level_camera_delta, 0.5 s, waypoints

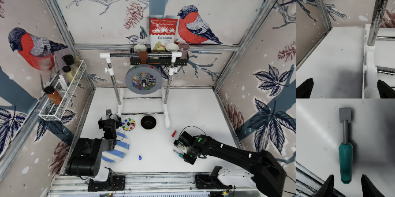R 260 854 223, -1 100 0, 60 0 80, 43. L -257 796 469, -29 36 89, 96 12 27, 99. Camera 894, 1 77 63, 100 -1 0

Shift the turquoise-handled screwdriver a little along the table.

R485518507500502501497
